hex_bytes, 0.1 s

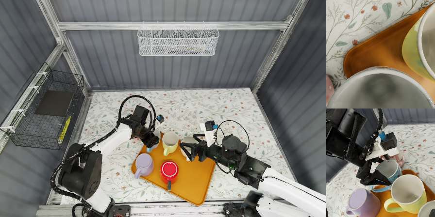R 104 640 345, -76 27 59, 64 44 63, 97. L -60 786 449, 38 88 29, 59 1 -81, 80. Camera 882, -1 78 63, 100 1 0

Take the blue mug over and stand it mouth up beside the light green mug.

8008008008008008000047E480082A7ED7E27F798C
